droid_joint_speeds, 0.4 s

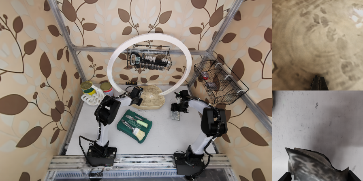R joints 5 102 67 -39 -3 2, 372 -263 60, 25 8 -96, 7 -100 -7, 74. L joints -28 111 69 -7 1 1, 438 72 75, 57 -32 -76, -48 -88 0, 0. Camera -176 90 909, 66 1 -75, 7 -100 4

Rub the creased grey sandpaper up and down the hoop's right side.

[0.05, 0.44, 0.19, -0.15, -0.01, 0.01, 0.26, 0.00, 0.00, 0.01, -0.02, 0.01, 0.00, 1.00]
